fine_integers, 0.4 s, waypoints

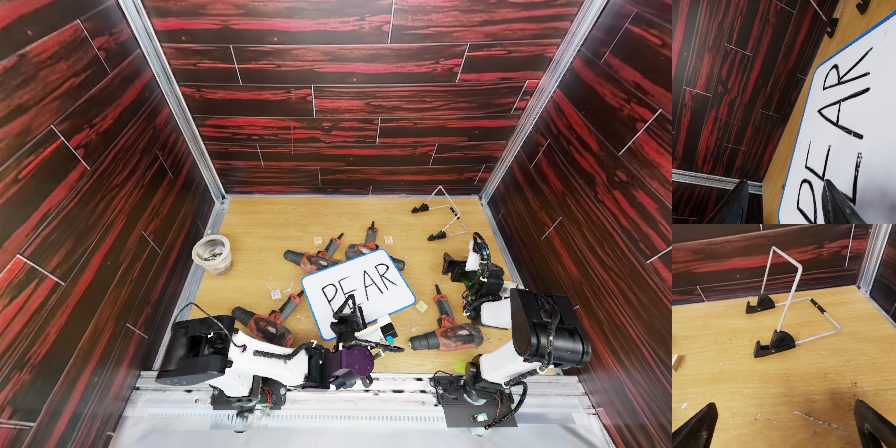R 372 -347 96, 95 -2 -30, -5 -100 -8, 94. L 170 18 188, 97 -20 -11, -18 -37 -91, 49. Camera -134 62 897, 63 0 -78, 0 -100 -1
37162,-34694,9606,-24971,1345,-18348,9420,16951,1813,18779,-15272,12418,-15661,4857

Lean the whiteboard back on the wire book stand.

37163,-34694,9609,-24970,1346,-18350,9420,12165,-4694,16073,-12309,14681,-14646,4383
